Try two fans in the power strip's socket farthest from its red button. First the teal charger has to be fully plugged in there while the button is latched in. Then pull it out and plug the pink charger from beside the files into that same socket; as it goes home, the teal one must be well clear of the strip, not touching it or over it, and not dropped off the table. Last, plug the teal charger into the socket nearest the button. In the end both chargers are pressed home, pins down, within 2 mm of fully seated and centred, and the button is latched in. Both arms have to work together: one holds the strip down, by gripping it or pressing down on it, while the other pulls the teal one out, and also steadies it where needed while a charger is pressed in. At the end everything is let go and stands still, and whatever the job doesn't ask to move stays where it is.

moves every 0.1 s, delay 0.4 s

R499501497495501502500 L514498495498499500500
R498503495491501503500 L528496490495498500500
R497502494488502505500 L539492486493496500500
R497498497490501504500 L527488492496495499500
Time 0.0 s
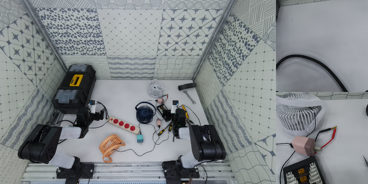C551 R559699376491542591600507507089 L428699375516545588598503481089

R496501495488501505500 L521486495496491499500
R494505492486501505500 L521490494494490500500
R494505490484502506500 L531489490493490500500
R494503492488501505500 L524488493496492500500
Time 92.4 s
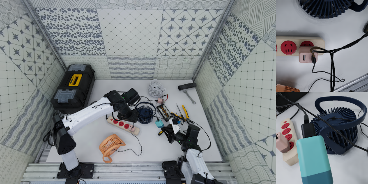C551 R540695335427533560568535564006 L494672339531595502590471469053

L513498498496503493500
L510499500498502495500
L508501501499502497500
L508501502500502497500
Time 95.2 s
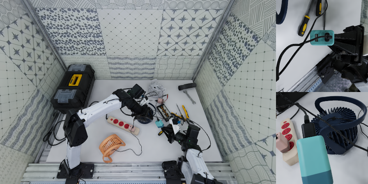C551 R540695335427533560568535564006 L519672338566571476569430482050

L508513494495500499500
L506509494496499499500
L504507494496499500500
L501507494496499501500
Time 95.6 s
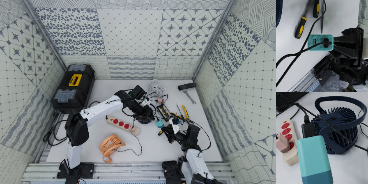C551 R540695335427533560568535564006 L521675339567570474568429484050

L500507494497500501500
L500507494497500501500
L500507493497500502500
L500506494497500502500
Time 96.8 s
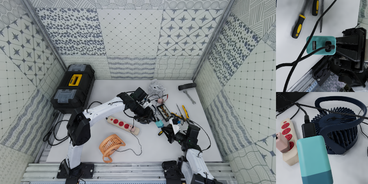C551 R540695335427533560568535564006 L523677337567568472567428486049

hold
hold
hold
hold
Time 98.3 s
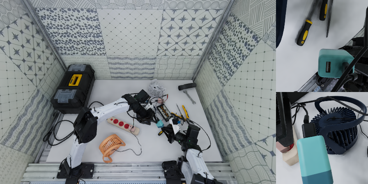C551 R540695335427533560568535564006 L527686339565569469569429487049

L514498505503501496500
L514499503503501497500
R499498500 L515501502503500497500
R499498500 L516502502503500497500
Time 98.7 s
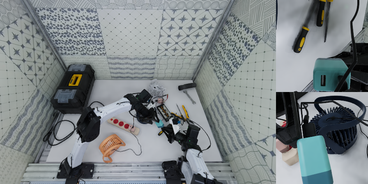C551 R540696335428534560569535563006 L530687341566569470568428486049

R498497500 L517504501503500497500
R498497500 L516504500503501498500
R497497499502497501500 L515504500503501498500
R497496499502497501500 L515503500503501498500
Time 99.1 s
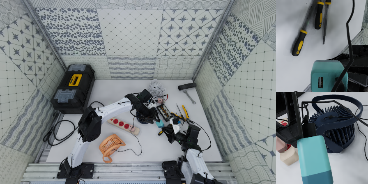C551 R541696335428534561570535562006 L531687341567568470568428486049

R497496499502497500500 L513503499503501498500
R499497500 L510500502503500498500
R500498501 L507497506504499498500
L506496507504499498500
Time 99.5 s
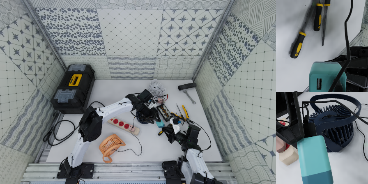C551 R541696335428534560569536563006 L533688341567568470567427486049

R501500502 L505496505503499498460
R501501501 L503497504503500499460
R502501501 L501500503502500500461
L501500503502500500461
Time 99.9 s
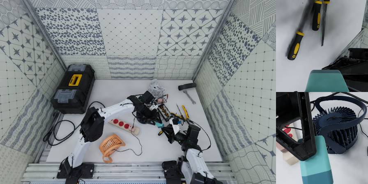C551 R540695335427533559568535565006 L534689340567568470567427485049

R501502500 L501500502501500500461
R501503500
R501503500
R501503499
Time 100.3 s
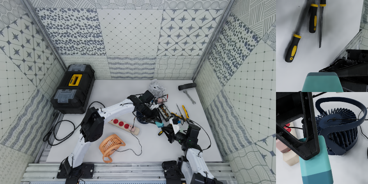C551 R540694335426533559568534565006 L535688341568567470566426485040

R501502499
R500502499
R500502499
R500502499
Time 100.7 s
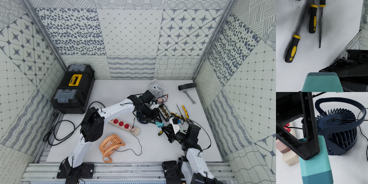C551 R540695335427533560568534565006 L535688341568567470566426485040

R500502499
R500502499
R500502499
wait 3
R500501500500500501530
R500501499500500501530
R500501500500500500519
L499497496
L499497496
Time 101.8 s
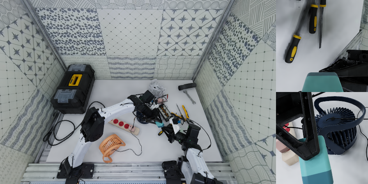C551 R540695335427534560568534565016 L535688341568568472567427484040

L499497496
L499497496
L499497496
L499497497
L499498497
L492490502500500501490
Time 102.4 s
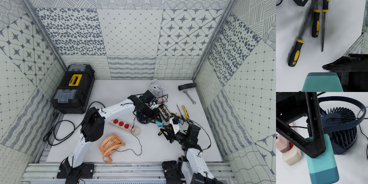C551 R540695335427533559568534565035 L536689342568568473567427483040

L485483507502500502490
L477475506505500505490
L470469505509499508490
L461465500513498513490
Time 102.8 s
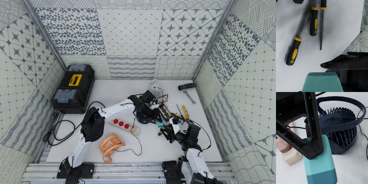C551 R540695335427533560568534565035 L536689341568568471566427484040

L456460496518498516490
L466467497515498512490
L462472497516498514490
L459479494517498517490
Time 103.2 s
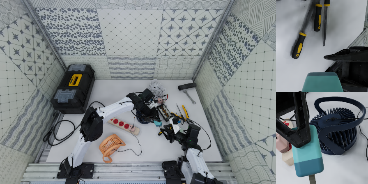C551 R540695335427533560568534565035 L530685341563573473570432480040

L465486494514499515490
L459486494515499515490
L452489495516498517490
L456493496513498516490
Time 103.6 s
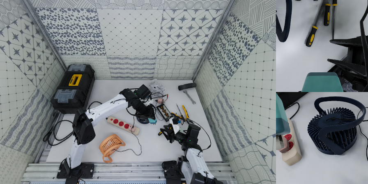C551 R540695335427533560568534565035 L521676341554582484578444472040

L454491497515498516490
L451492499516498516490
L455495499514498515490
L455494503514498514490
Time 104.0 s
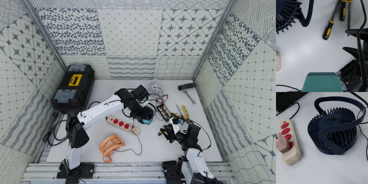C551 R540695335427533560568534565035 L511672338543590494584457465040

L458495507515498513490
L457497508515498513490
L466494508512497510490
L469493510511497509490
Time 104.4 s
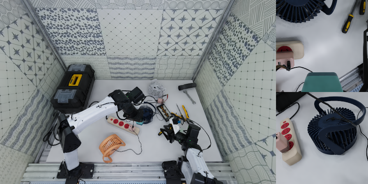C551 R540695335427533560568534565035 L501671337534594503587470461040

L472494510511497508490
L471496509510497509490
L472495509510497508490
L474494510509497507490
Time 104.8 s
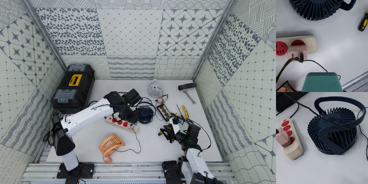C551 R540695335427533560568534565035 L494671338527596510589479458040

L474494510509497507490
L474494510509497506490
L474494510509496506490
L477493509508496505490
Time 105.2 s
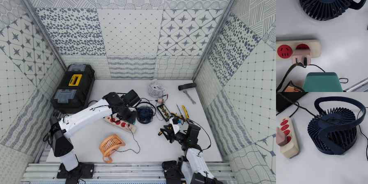C551 R540695335427533560568534565035 L491673338522597513589486457040

L481492509508496504490
L484492509507496504490
L484493508507497504490
L484493507507496503490
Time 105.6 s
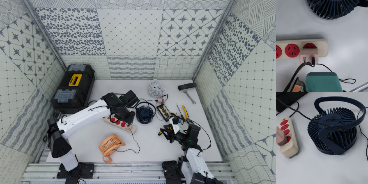C551 R540695335427533560568534565035 L488673339519597515589489456040

L485493507507496503490
L487493507506496503490
L489494507505497503490
L490495506504497503490
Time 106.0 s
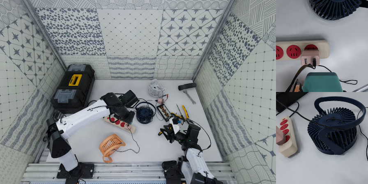C551 R540695335427533560568534565035 L487673339519597517589490456040

L491495505504497502490
L493496503503498501490
L495498501
L497501500
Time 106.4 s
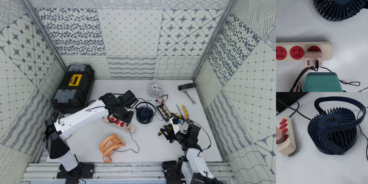C551 R540695335427533560568534565035 L485672340517597519590493457040

L499503500
L500503500
hold
hold
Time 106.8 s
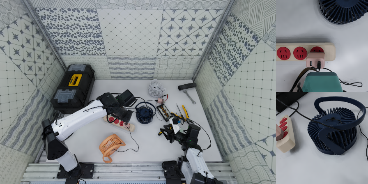C551 R540695335427533560568534565035 L484670341517596523590494458040

hold
hold
hold
hold
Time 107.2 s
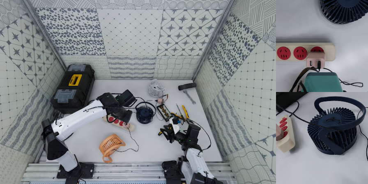C551 R540695335427533560568534565035 L483671341516596523591495458040

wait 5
R492491501493498503500 L501505499
R485482503486496507500 L502508499
R479472506480495509500 L503510499
R478468508477496510500 L505510499
R478471506474496510500 L506509500
R478475503472496511500 L506509499
R478475503471496511500 L507509499
R477473502472496511500 L507509499
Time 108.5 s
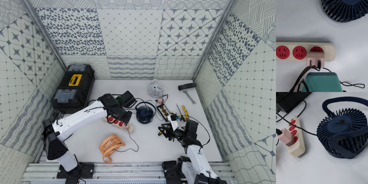C551 R534688337421536550561547564035 L483674341515596522591495459040

R476470501473495511500 L507509499
R475467501474495512500 L507510498
R482476498480496509500 L507508498
R483477497482496509500 L506504497
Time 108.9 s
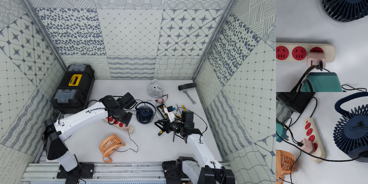C551 R527681339415540535553568550035 L483677341515596522591496459040

R484478496483496509500 L507501497
R482475498484495510500 L506501497
R486478498489495508500 L506501496
R488480498490496508500 L505501496
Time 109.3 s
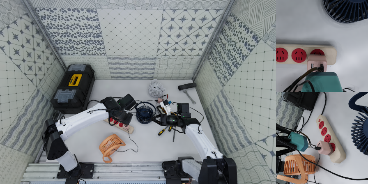C551 R522675341412540525547581536035 L483679341515596523591496460040

R489481497491496507500 L505501497
R489481498492496507500 L503502497
R489480498493496507500 L502502498
R489481498494496507500 L501502498
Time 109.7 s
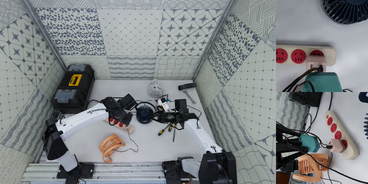C551 R518671341409538518542587525035 L484679341515596523591495460040

R490481498494496506500 L501501498
R490482499494495506500
R492484499496496505500
R494486498497496505500
